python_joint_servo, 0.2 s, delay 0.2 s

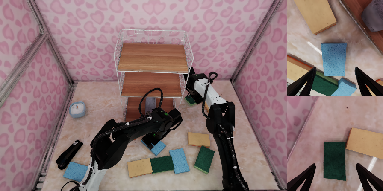R joints 11 149 139 -63 27 72, 567 -274 61, 33 -40 -86, -89 -45 -13, 93. L joints -53 121 96 -65 -12 -96, 277 5 64, 16 13 -98, 69 -72 2, 93. Camera -111 55 885, 64 0 -77, 0 -100 -1
right.servo_j([0.186, 2.602, 2.432, -1.106, 0.474, 1.255])
right.gripper.move(0.093)
left.servo_j([-0.918, 2.112, 1.677, -1.131, -0.203, -1.672])
left.gripper.move(0.093)

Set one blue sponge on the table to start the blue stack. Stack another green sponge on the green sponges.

right.servo_j([0.182, 2.727, 2.597, -1.137, 0.473, 1.251])
right.gripper.move(0.094)
left.servo_j([-0.918, 2.139, 1.612, -1.035, -0.208, -1.672])
left.gripper.move(0.094)
